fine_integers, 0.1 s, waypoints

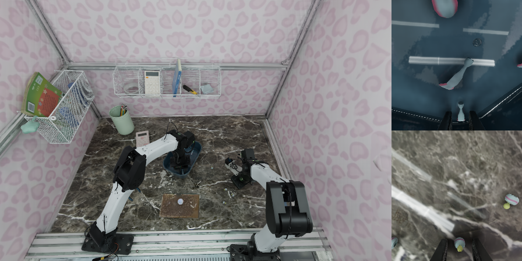R 307 -251 15, 18 16 -97, 65 -76 0, 28. L 342 33 19, -17 -9 -98, 19 -98 6, 21. Camera -91 -70 877, 64 5 -76, 7 -100 0
30697,-25126,1509,-28496,-10420,-3475,2824,34186,3255,1868,30373,2884,-2815,2069

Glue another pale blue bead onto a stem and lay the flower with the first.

30727,-25028,1491,-28513,-10363,-3489,2880,34258,3187,2071,30360,2820,-2715,2082
